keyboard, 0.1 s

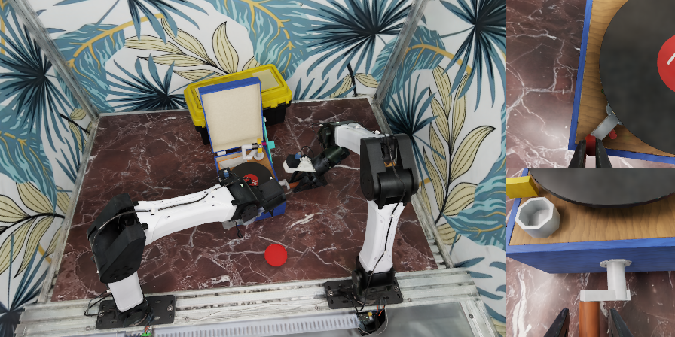R 122 820 472, -67 70 -26, -25 11 96, 36. L -63 772 365, -19 88 44, 92 0 39, 11. Camera 882, -1 84 55, 100 1 0

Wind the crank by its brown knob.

R> x1 L> d1 w1 x11
